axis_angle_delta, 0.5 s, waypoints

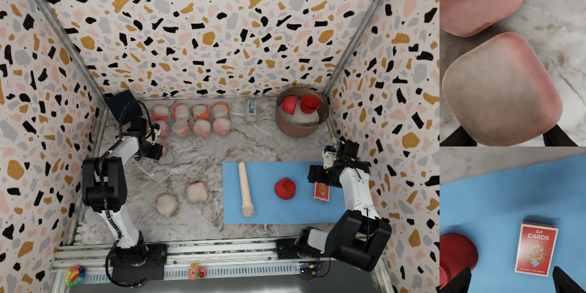R 242 -397 97, 25 -2 -97, -20 -98 -4, 83. L 418 287 31, 29 -10 -95, -29 -96 1, 61. Camera -89 21 978, 49 -3 -87, -4 -100 1

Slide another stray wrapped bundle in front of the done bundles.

right position: -2.4 -2.0 -0.7; rotation: -0.21 0.25 -0.95 6.1; gripper: 8.4
left position: 0.9 0.0 -0.1; rotation: 0.29 -0.92 0.25 1.5; gripper: 6.0
